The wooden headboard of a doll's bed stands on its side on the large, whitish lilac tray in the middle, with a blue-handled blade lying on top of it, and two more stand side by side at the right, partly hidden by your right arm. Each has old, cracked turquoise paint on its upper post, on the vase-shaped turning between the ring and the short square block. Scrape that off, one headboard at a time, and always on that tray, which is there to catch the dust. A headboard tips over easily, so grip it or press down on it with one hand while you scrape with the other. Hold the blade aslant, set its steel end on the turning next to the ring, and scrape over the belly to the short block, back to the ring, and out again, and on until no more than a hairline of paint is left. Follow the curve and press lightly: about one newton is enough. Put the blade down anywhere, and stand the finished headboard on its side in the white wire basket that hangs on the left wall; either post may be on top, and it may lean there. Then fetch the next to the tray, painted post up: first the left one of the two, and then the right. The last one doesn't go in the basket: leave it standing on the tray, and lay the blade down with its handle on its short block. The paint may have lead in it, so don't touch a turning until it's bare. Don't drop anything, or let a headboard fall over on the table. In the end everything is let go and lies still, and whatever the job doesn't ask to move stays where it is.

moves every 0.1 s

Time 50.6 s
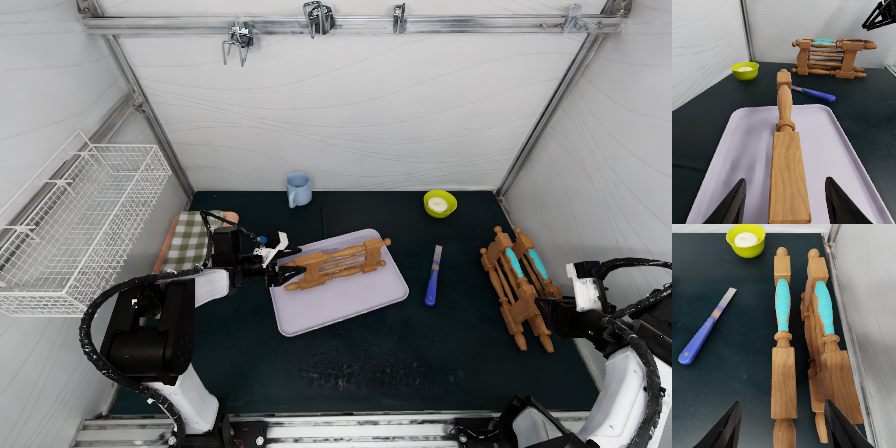C550 R617655322500565576600499500058 L479665354594520527527502404057

L502510500497499501500
L502509500497499501500
L502507500
L501504499
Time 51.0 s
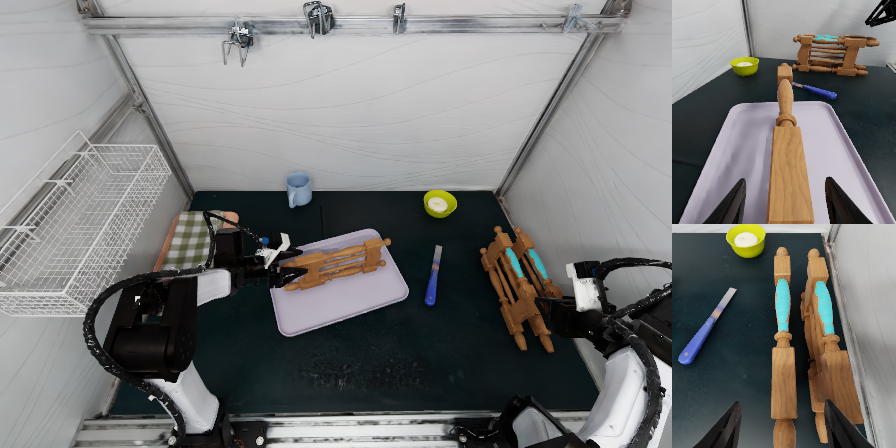C550 R617655322500565576600499500058 L480667354594522527527500404057

hold
hold
hold
hold
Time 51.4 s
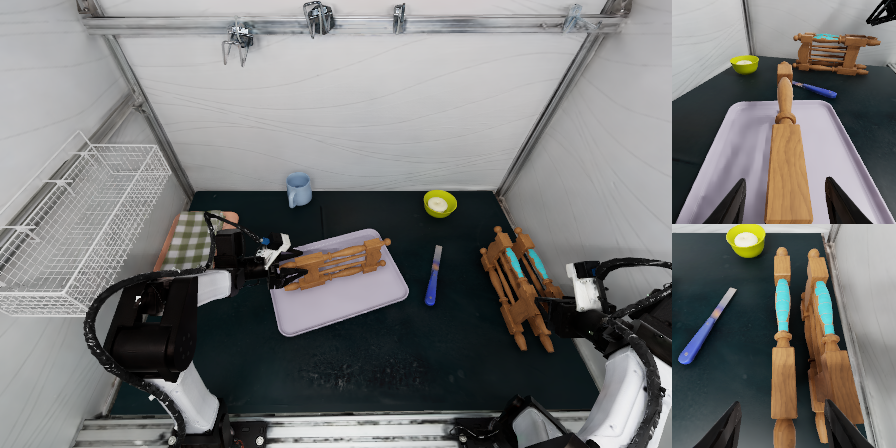C550 R617655322500565576600499500058 L480668354594522527528500404057

hold
L500499500501500500460
L500499500500500500460
L500499500500500500461
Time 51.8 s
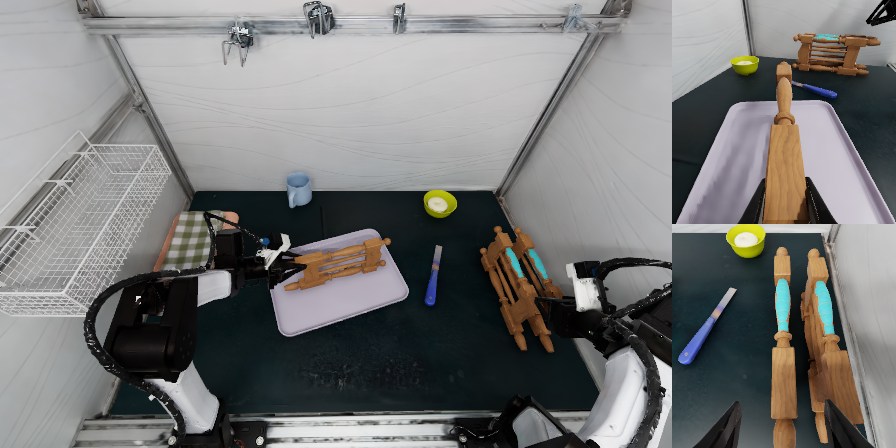C550 R617655322500565576600499500058 L480668354594522527528500404026

L500499500500500500475
L500499500500500500475
L500499500500500500475
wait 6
L500485500
L500471500501500498490
L500448500501500497490
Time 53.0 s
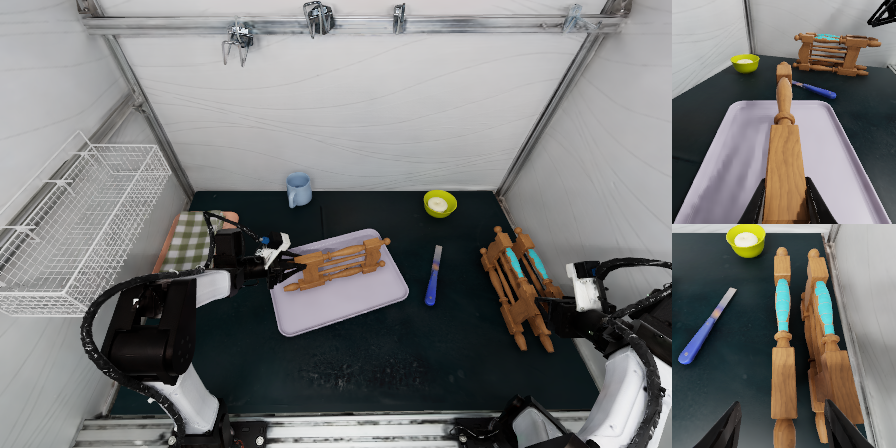C550 R617654322500565576600499500058 L480667353593523527529497404026

L500428501504500495490
L496411500507499495490
L496428499508499495490
L494431495507498496490
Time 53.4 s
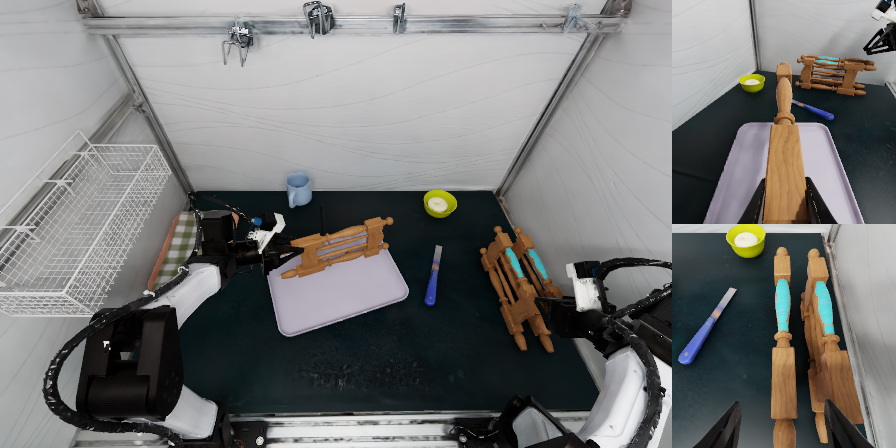C550 R617654322500565576600499500058 L479648353593520531531499405026

L487435490504494496490
L479425488505489497490
L471415484509483499490
L478431489510488500490
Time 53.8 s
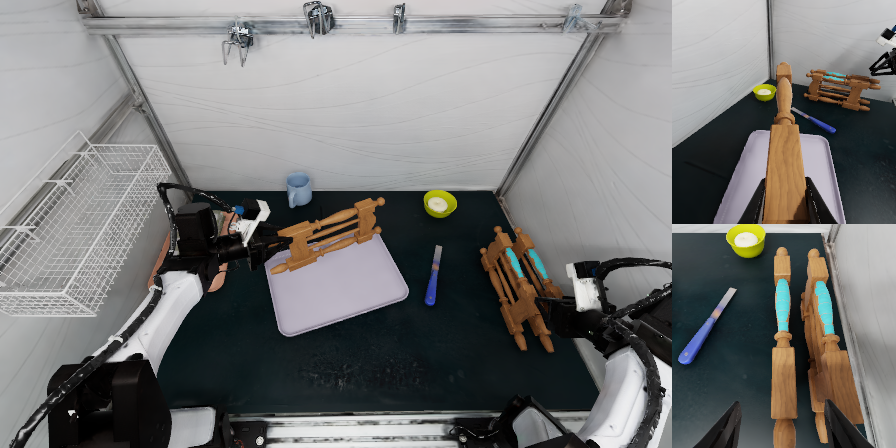C550 R617654322500565576600499500058 L474631349589519542543500410026

L476437487509486500490
L472443486506483501490
L464437481505478501490
L462424477509476503490
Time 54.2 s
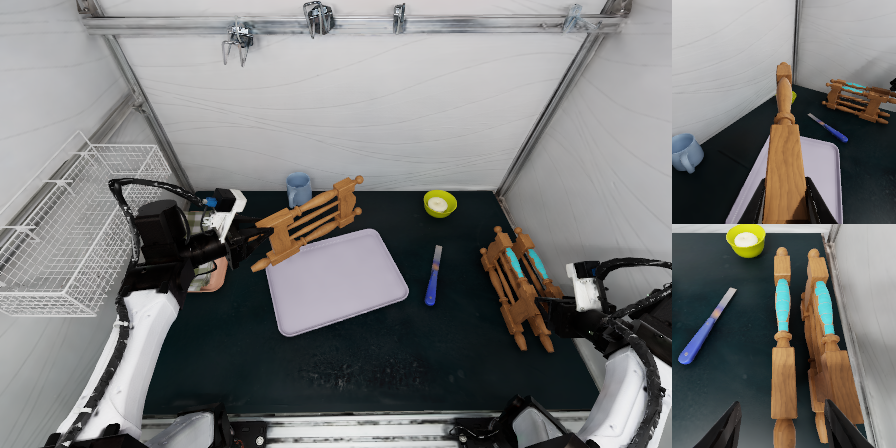C550 R617654322500565576600499500058 L465617344579519558559501419026

L463419475511475503490
L463423475510475503490
L462430476507475503490
L460433476506474503490
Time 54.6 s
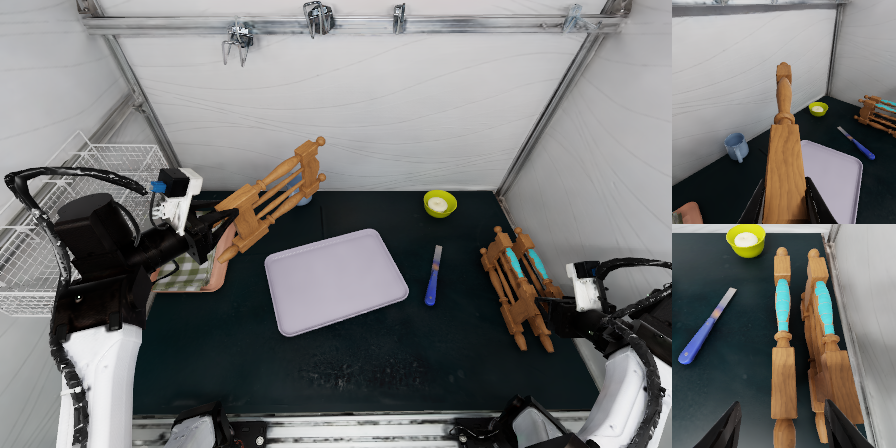C550 R617654322500565576600499500058 L453595337561517578578508438026

L461433475507474504490
L462433473507475504490
L463432471508475504490
L461433472508476504490
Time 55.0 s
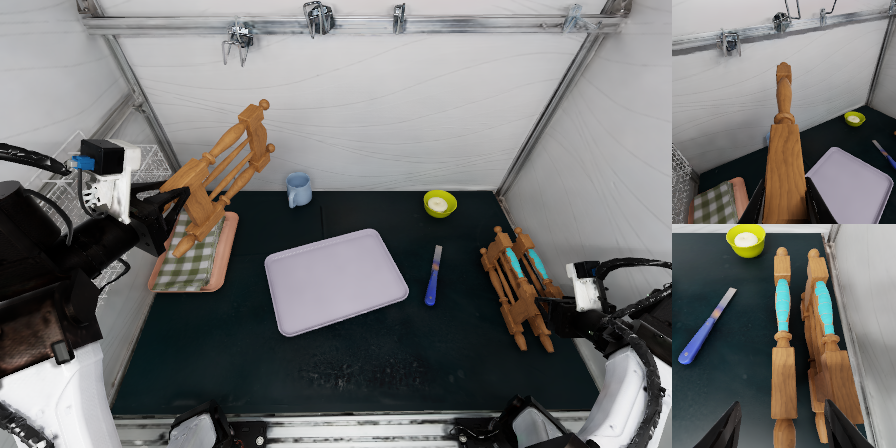C550 R617654322500565576600499500058 L441576329537515592592512462026

L459437474507476504490
L459451478506480504490
L462463483505486504490
L464474486503491503490
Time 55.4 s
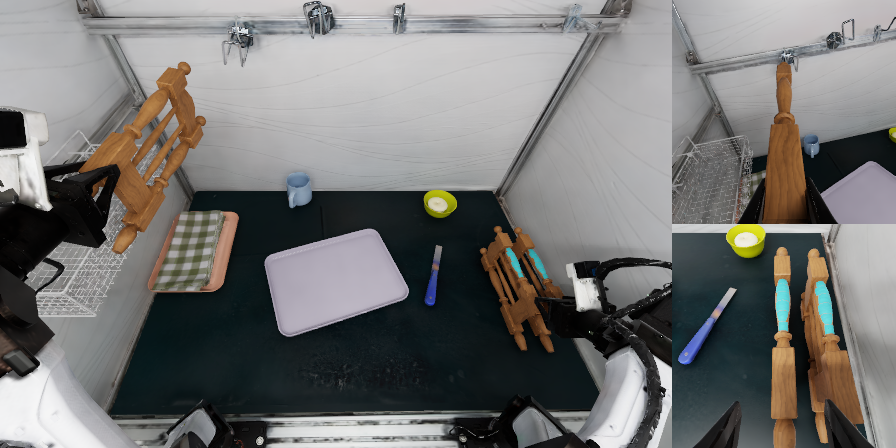C550 R617654322500565576600499500058 L425562323511512599598514487026

L480480491503497503490
L482482492505500506490
L479485492505501507490
L474480488506501509490
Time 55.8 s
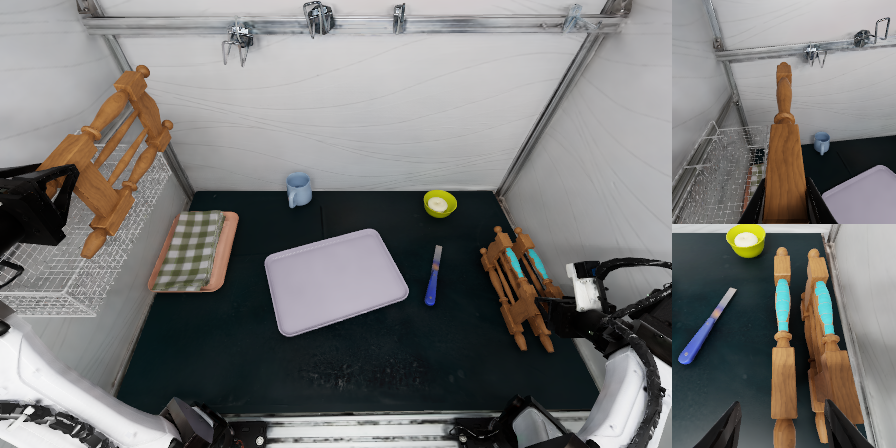C550 R617654322500565576600499500058 L413562321504514599599509495026

L482480492506502510490
L482484494505503510490
L481487494505503509490
L477484492505502510490
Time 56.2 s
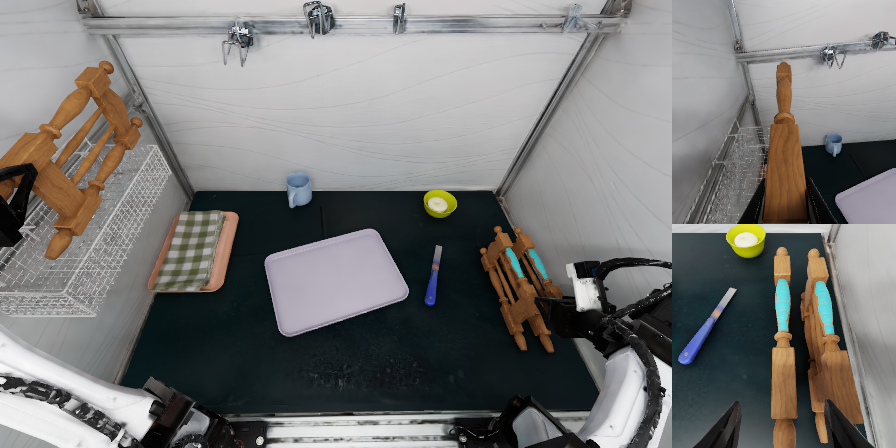C550 R617654322500565576600499500058 L402561320500513599600509499026

L479485494504502510490
L484486496504503509490
L491488496504503508490
L494488495504503508490
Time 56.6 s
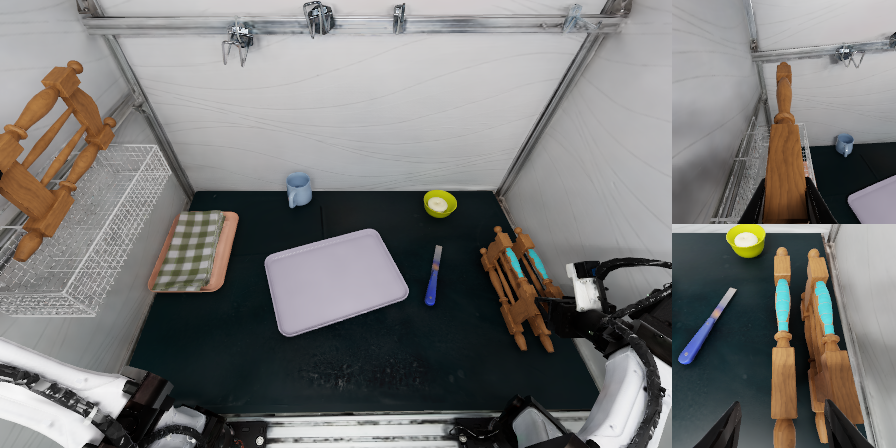C550 R617654322500565576600499500058 L393560319497513599600510501026

L496487495504503509490
L497486496504503509490
L498488497503503509490
L498488497503503508490
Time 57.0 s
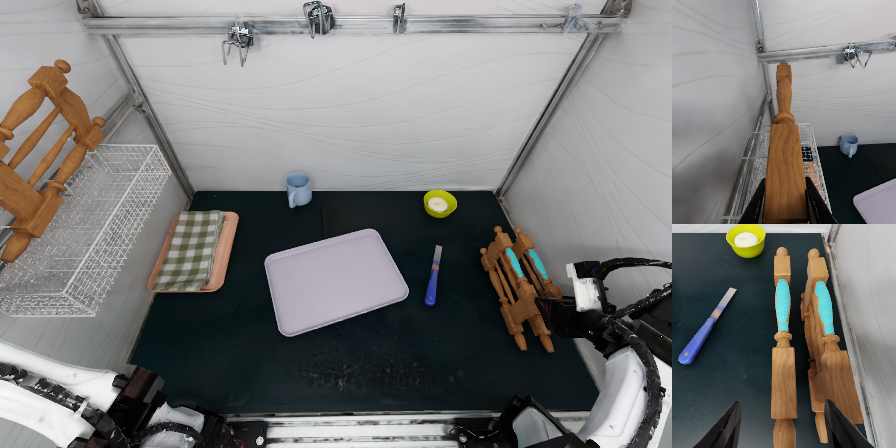C550 R617654322500565576600499500058 L389560319496513599599511502026

L499488497503503508490
L498489496503503508490
L500489497503503508490
L503489497503503508490
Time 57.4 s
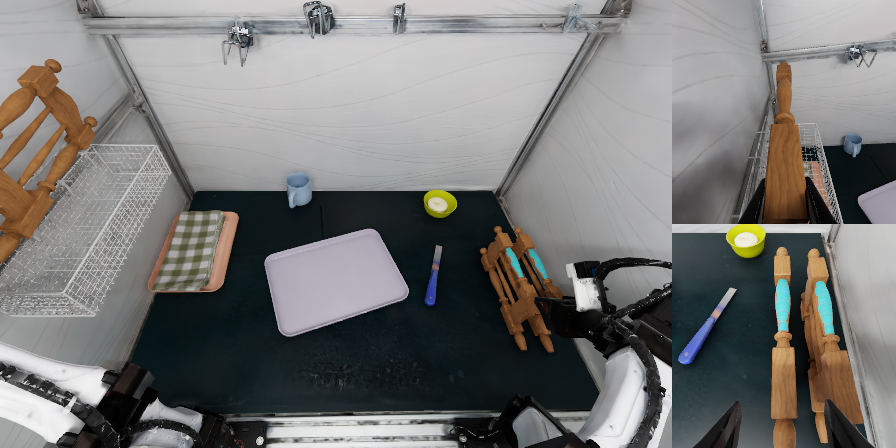C550 R617654322500565576600499500058 L386560318495513599599511503026

L506489498503504507490
L508488498503504508490
L507488498503504508490
L507489498503504508490
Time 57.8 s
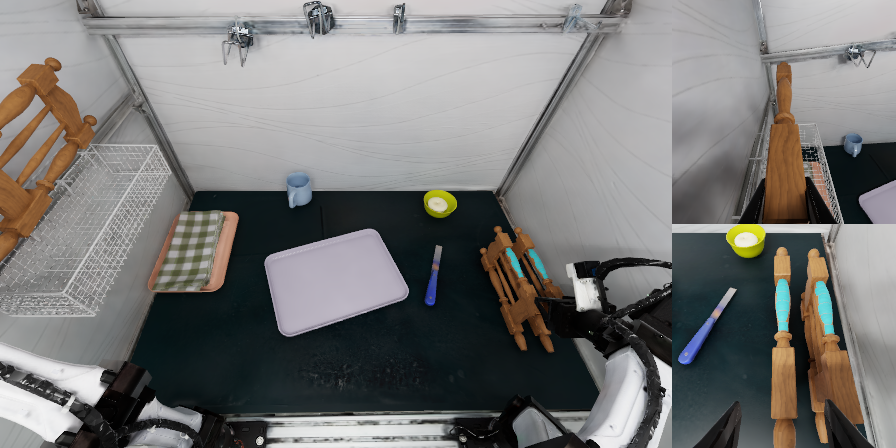C550 R617654322500565576600499500058 L387559318496512599599513502026

L506491498503503506490
L504494499502502504490
L502496499501501503490
L502497499
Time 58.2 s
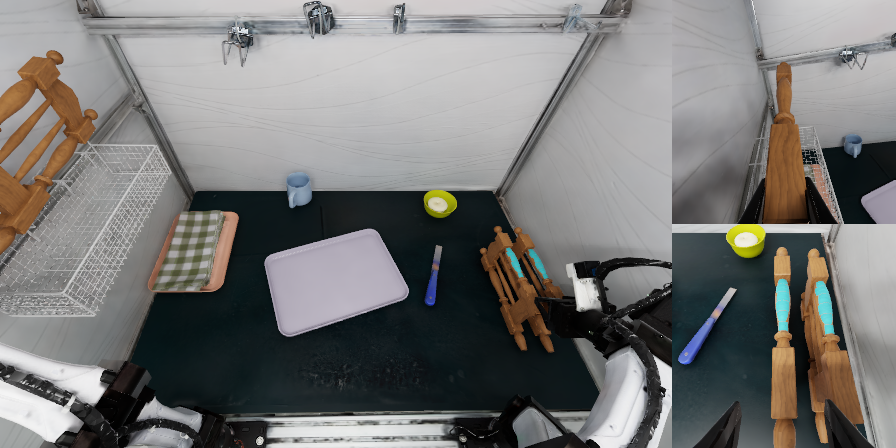C550 R617654322500565576600499500058 L388557318498510599599516500026

L502498499
hold
hold
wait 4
L495512502498499496490
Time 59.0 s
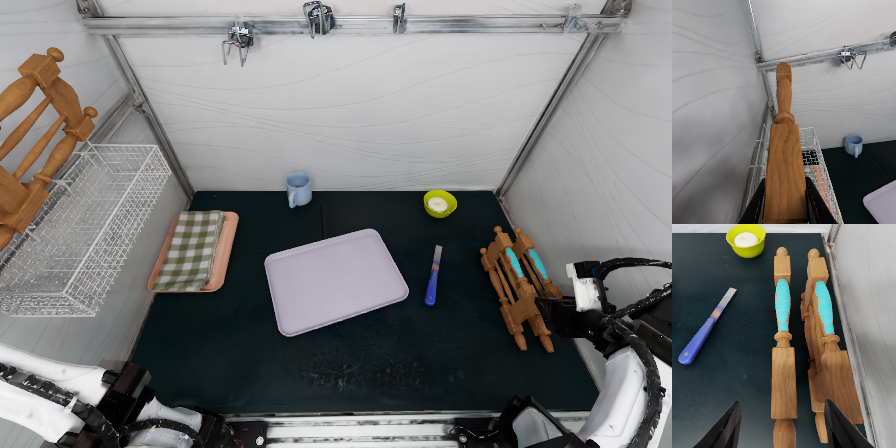C550 R617654322500565576600499500058 L388557318499510600598517499026

L491523504495499493490
L488535506493499491490
L487542506492499491490
L489538505493499491490
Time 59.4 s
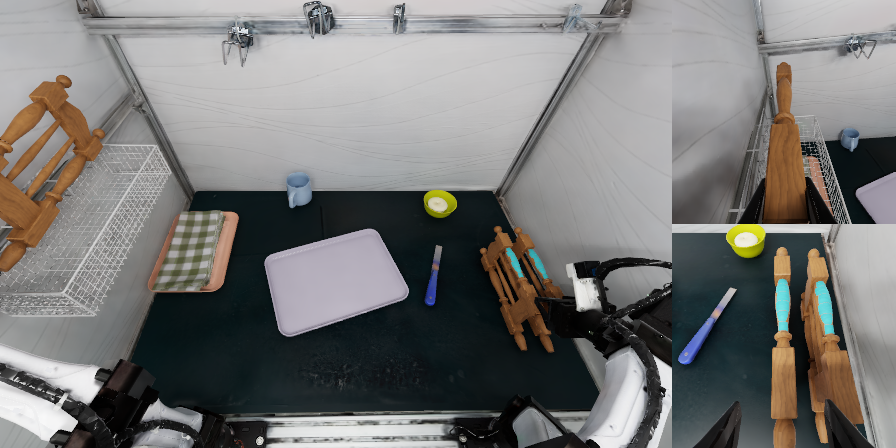C550 R617654322500565576600499500058 L384567319499516599600508500026

L494536505494500493490
L500530504495501496490
L505522503497501499490
L505518503498501501490
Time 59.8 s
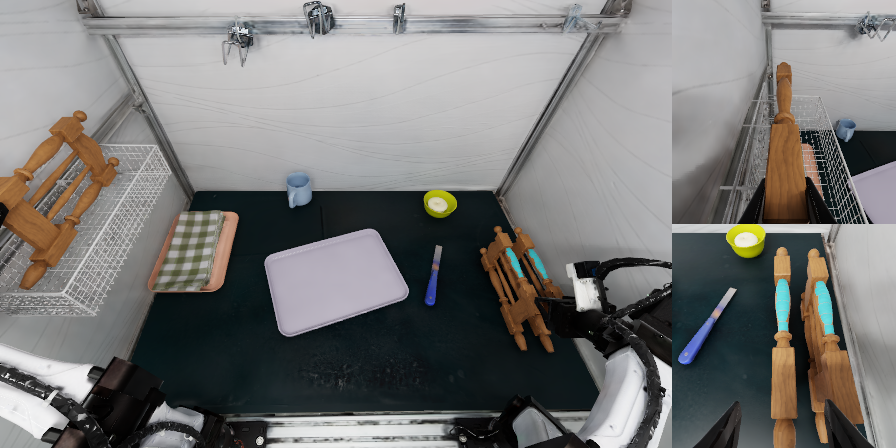C550 R617654322500565576600499500058 L381579319499522598600499501026

L505515503499501502490
L505513503
L504511503
L504508503501502502490
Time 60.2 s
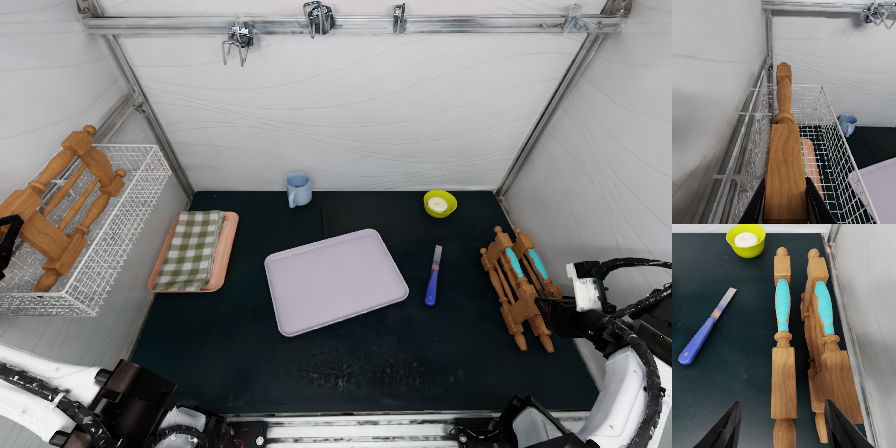C550 R617654322500565576600499500058 L381585320499524597600498502026

L505505503501502502490
L505502502502502503490
L506502502502502503490
L506502502501502502490
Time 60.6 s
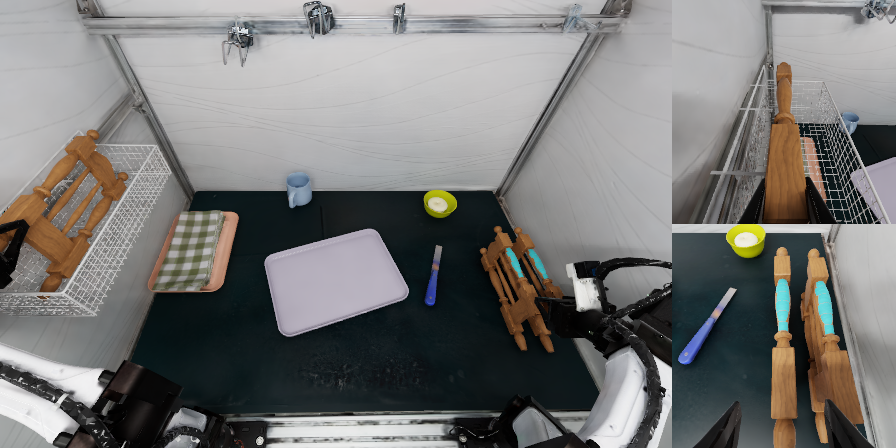C550 R617654322500565576600499500058 L381587320499523597600500501026

L506503502
L505505502
L505504502
L505504502
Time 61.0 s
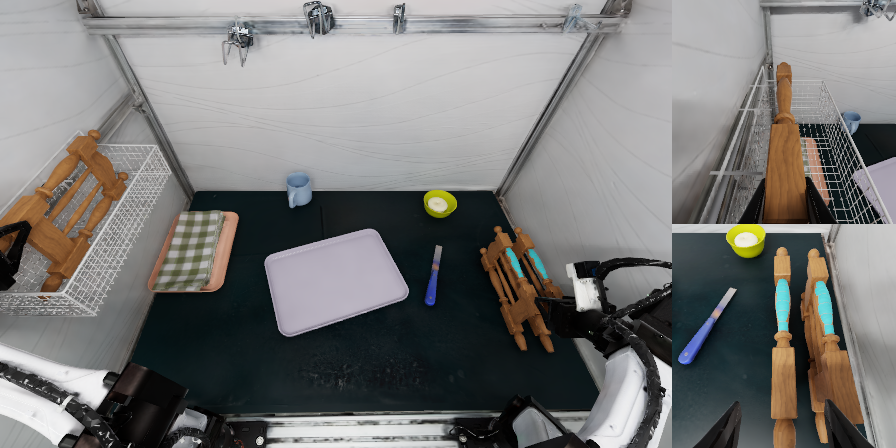C550 R617654322500565576600499500058 L381587320498523597600502501026

L504503502
L504503502
L504503502
L504503502
L504503502
L504503502
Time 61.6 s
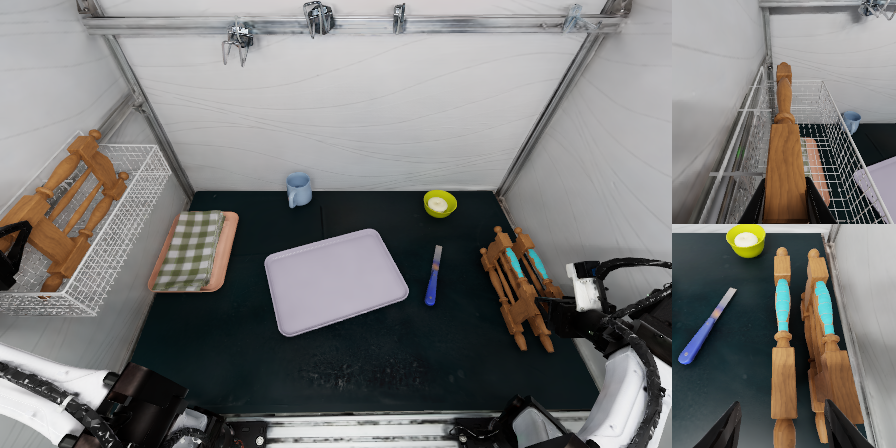C550 R617654322500565576600499500058 L381588320499522597600503501026

L504503501
L503502501
L502502500
L502502500
L502502500
L502502500
L502502500
L502502500
L501502500
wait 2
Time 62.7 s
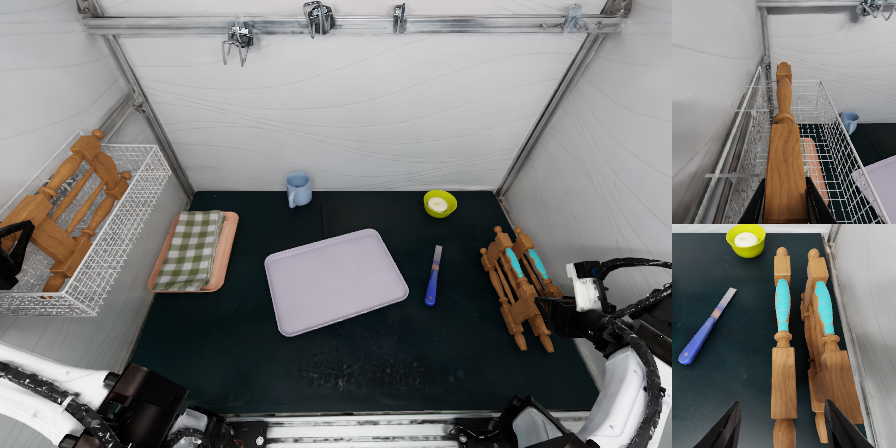C550 R617654322500565576600499500058 L382588320500522598600502500026

hold
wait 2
R500508503 L500501500500500500514
R500515506 L500501500500500500513
R500523509 L499501500500500500511
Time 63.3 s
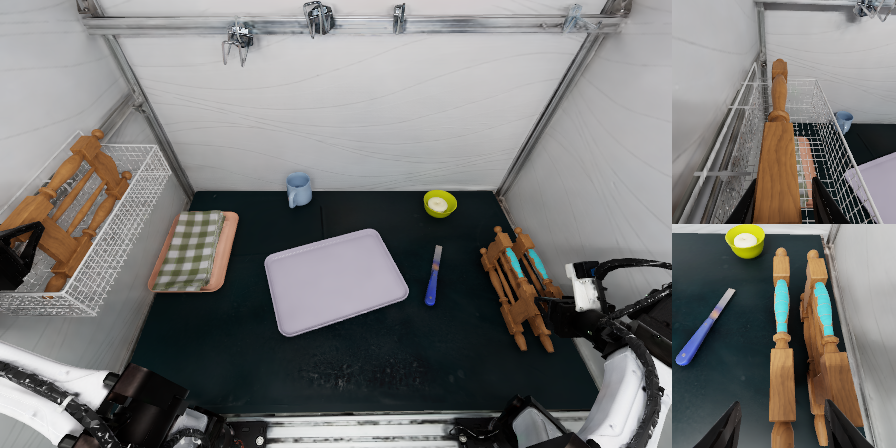C550 R617656323500564576600499501058 L384589321502523597600498498037

R501528510 L496497499501499503500
R503527511 L495487497502498506500
R505523511 L496480496503499507500
R505518509501502498500 L498477497504499508500
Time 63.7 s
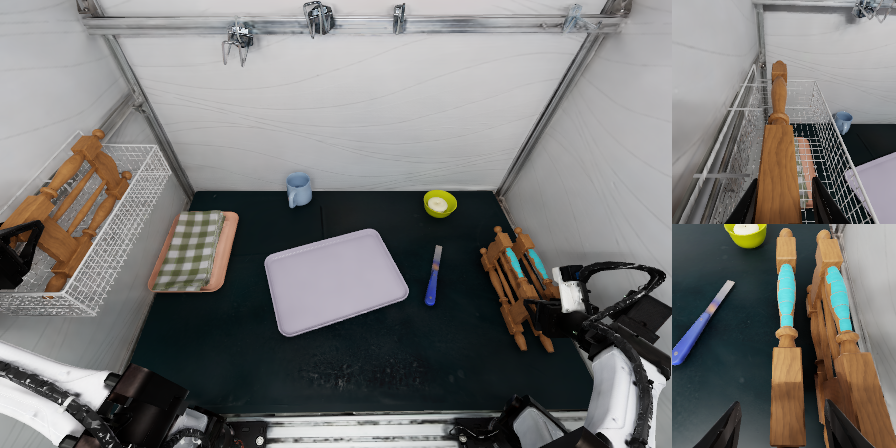C550 R617664325498565576600501502058 L384587320502522597600500498037

R505514507501503498500 L498476497504499507500
R504511506 L496481497503499505500
R503510505 L496481496503499505500
R503510504 L495482497503499505500
